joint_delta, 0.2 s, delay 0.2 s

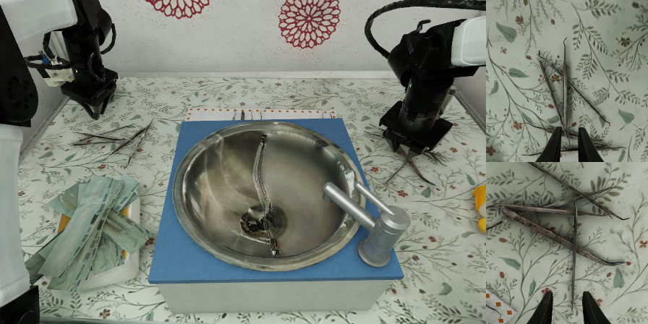R joints 6 108 77 -52 11 52, 378 -299 60, 17 -20 -97, -73 -68 1, 29. L joints 3 136 124 -74 -13 -72, 477 368 83, 8 23 -97, 96 -27 1, 16. Camera -71 13 486, 70 3 -72, 3 -100 -2

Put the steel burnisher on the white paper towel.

R494489479523518504500 L510507466529492490499
